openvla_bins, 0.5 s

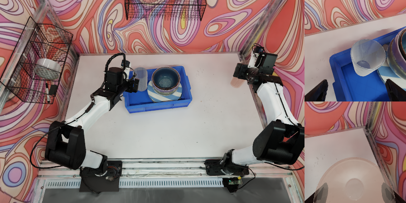R 459 -156 845, 19 -35 92, 97 20 -13, 78. L -117 -118 886, 26 -43 87, 95 26 -15, 89. Camera 896, -1 -48 -88

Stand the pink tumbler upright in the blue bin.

95 118 101 129 120 114 155 95 136 123 112 116 112 255
